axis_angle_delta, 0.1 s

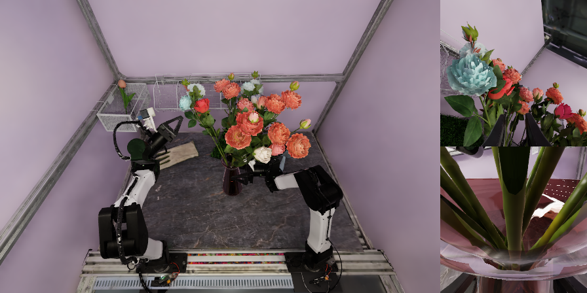R 350 2 140, -1 100 -5, 99 0 -16, 76. L 412 220 416, 65 -68 34, -69 -35 63, 22. Camera -121 60 878, 65 0 -76, 0 -100 -1

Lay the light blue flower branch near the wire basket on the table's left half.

right position: 0.5 -0.4 0.2; rotation: 0.28 -0.96 0.00 8.9; gripper: 3.5
left position: 0.7 -1.0 -2.1; rotation: -0.54 -0.43 0.72 2.8; gripper: 2.3
